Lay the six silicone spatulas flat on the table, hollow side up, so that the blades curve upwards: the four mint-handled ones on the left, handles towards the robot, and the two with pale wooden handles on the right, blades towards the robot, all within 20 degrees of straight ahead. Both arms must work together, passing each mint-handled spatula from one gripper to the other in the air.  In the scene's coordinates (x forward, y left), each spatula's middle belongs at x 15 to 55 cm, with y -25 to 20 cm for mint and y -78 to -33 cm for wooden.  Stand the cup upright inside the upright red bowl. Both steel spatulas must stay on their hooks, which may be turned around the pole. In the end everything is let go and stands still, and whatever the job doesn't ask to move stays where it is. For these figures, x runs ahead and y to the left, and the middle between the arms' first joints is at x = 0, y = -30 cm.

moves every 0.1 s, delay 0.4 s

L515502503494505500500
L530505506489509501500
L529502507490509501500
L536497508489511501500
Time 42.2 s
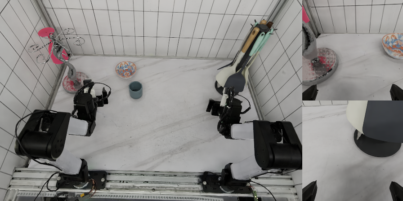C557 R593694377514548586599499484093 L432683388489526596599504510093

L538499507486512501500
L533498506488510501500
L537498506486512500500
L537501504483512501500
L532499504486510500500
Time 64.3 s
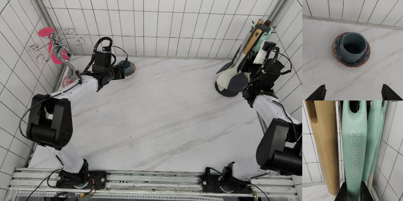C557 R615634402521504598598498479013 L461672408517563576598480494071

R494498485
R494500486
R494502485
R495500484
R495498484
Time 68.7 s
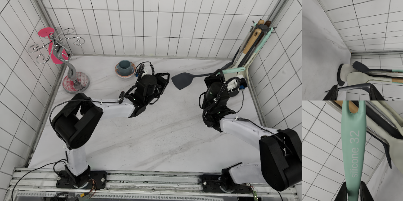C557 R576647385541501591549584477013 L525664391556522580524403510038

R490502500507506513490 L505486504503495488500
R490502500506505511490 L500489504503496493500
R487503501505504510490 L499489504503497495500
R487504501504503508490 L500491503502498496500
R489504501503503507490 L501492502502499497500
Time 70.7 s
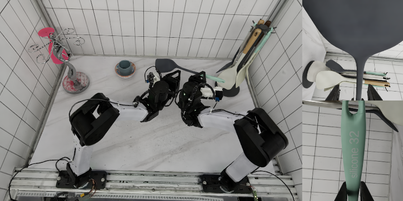C557 R561653387552501586508600494013 L537656390553503585493401508035

L505496505
L510491511501500501500
L512493514501500501493
L509501513499500502493
L505509510498500504500
L503512510497500504500
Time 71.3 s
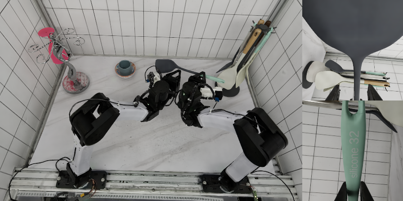C557 R561653386552501585508599494013 L537654391553502585492401507035

L502509510498500503500
L503507510498500502500
L503507509
L501507507
L499507505498501502500
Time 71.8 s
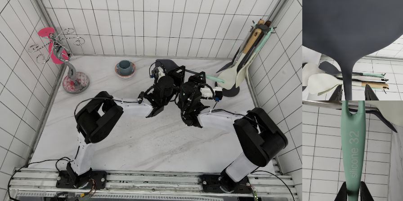C557 R561653386552501585508599494013 L542652395553500585492400505028

L497507503
L497506503
L497506504
L497506504
L497505503
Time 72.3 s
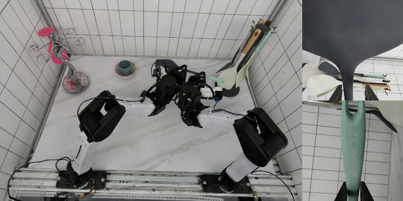C557 R561653386552501585508599494013 L544652396553500585492400505028

L498504502
L500503500
hold
hold
L500501500500499500472
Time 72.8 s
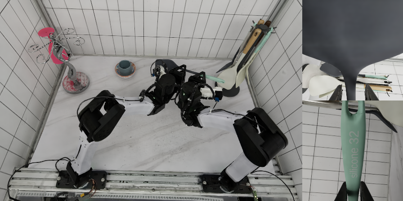C557 R561653386552501585508599494013 L543653397553502585494400506028

L500501500500499500472
L500500500500499500487
L500500500500499500487
L500500500500500500487
hold
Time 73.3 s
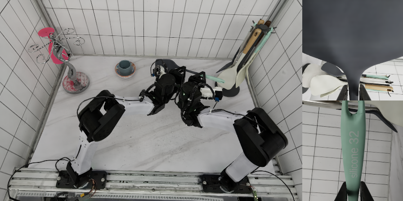C557 R561653386552501585508600494013 L543654397554503584494400507014

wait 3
R500500500499500499522
R500500500499500499522
R500501500499500499518
L499496499
L499493499
L499493499
R494502487 L499493499
R488502474 L499494499
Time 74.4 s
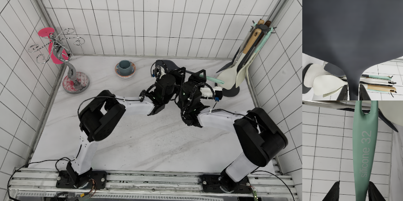C557 R560652387552501585508600494034 L543656397553504584496400508014

R494500468495502493500 L499494499
R508497468491505487500 L499494499
R519494476488508482500 L502504506498502505490
R521496481485508479500 L505514513494504512490
R519499488483507477500 L504522514491507518490
R519500493482507476500 L502530514489508522490
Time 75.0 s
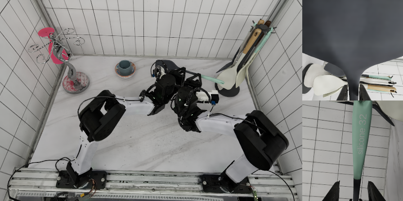C557 R555653381549502587511599492034 L543656397553504584496400508014

R520498498482507475500 L496542504487510525490
R522494502483507476500 L492547495485512527490
R526488506484507477500 L486545486485514526490
R527485508484507478500 L480535480485515525490
R529483511484506478500 L474524475486515523490
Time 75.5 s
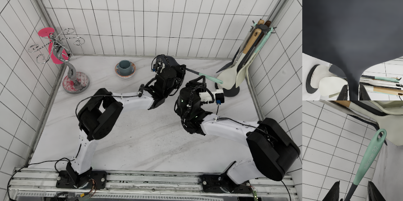C557 R560651376555504583533591474034 L543657401556515582508401512014

R529483512483505478500 L470517471487515522490
R530483514483504478500 L469516468488515521490
R530482515483503478500 L468521467487516522490
R531480516483503479500 L467527466486516523490
R531480517483503479500 L466528465485516523490
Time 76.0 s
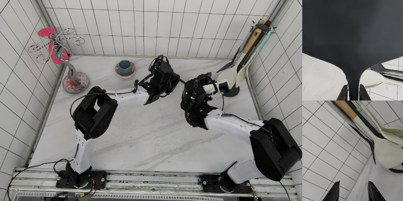C557 R569648379563505578552571453034 L537672397558545568539411525014

R531480518483503479495 L464527464485516523490
R530482519482503479495 L464525463485516523490
R530484520481503478500 L463522464485516522490
R529486522481503478500 L463520464485515522490
R529488522480502478500 L464516465486515521490
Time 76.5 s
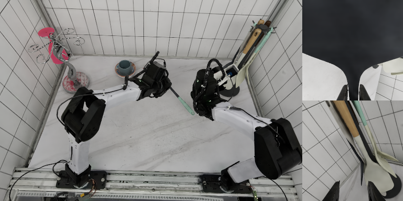C557 R582641384569505572563544437033 L526679388555566551563427527014

R530487522481502479500 L464514466487515521490
R520490515487501485500 L463515466486515521490
R511494509492500491500 L462517465486515521490
R503498504496499496500 L460520466485515522490
R502498503 L459525464484515523490
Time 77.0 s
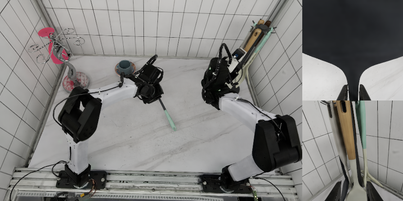C557 R594635391574503567566512426029 L513689377542586530584451523014

R501498502 L459528465484514524490
R502497502 L460531468484513523490
R501498502 L465529472486510521490
R501499501 L469526476488508518490
L473524480490506515490
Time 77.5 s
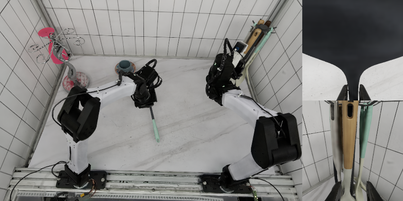C557 R598633393575503566567497425029 L502694367526596513595472511014

L475523481491504513490
L476524480490503513490
L477523481490503512490
L479521482491502511490
L479519482491502511490
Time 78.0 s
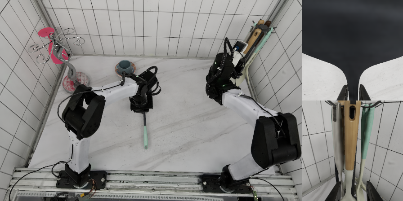C557 R598633394574502567567497426029 L495701362513599504599487502014

L479518482492502511490
L480518483492502511490
L481517483492501510490
L483514485492500509490
L484512485493500508490
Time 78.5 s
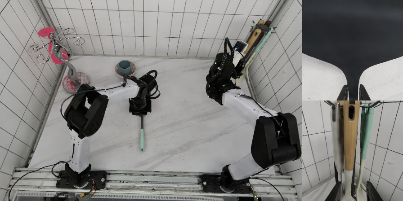C557 R598633394574502567567497426029 L492705361508600501600492498014

L485510486493500508490
L485510486493500508490
L485509486493500508490
L486508487493500507490
L489505488495500505490
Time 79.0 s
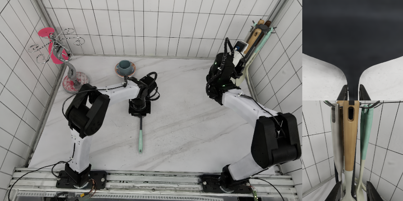C557 R598633394574502567567498426029 L491707360505600500600495497014

L492502491496500503490
L495501495
L498499499
hold
L501499502
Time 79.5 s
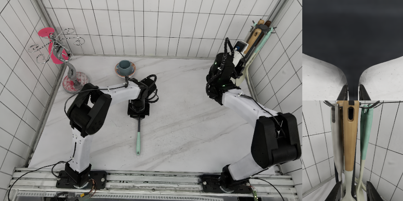C557 R598633394574502567567498426029 L488710357500600495600500497014

L501499502
L501499502
L501499502
R504506505 L502499501501500500523
R507511511501500501500 L502499501501500500523
R509515515 L502499501501500500519
R509515517502499502500 L502499501
R507511516504499502500 L502487501
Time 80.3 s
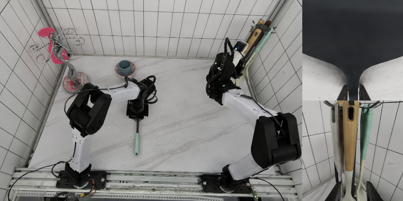C557 R598633394574502567567498426029 L487710356498600494600502497015

R507508515505499502500 L502474501
R506504515505498502500 L496461502507498499500
R505501514505498502500 L489453502514496497500
R503497511505498502500 L487457500515495497500
R504493512505499502500 L482459502518493497500
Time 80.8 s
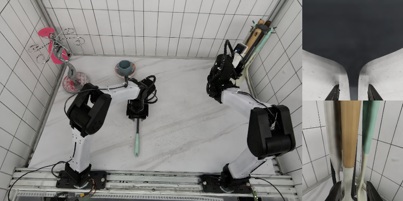C557 R603641399576504565565498424029 L487709356498600494600502497035

R506491512504499501500 L480465506521492497500
R505490511504499501500 L483478505516493498500
R505492509503499500500 L482477509518493497500
R503493509 L484478513519493496500
R503493509 L482480511518493497500
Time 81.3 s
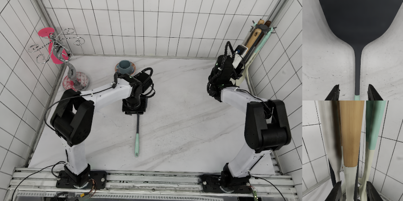C557 R606644403575504566566500425029 L484694357502600508600498500035

R502492507 L488481511515494497500
R501491506 L491483512514495497500
R500492505 L491487510513495497500
R500492505 L490488508512495497500
R500493505 L491486508512495497500
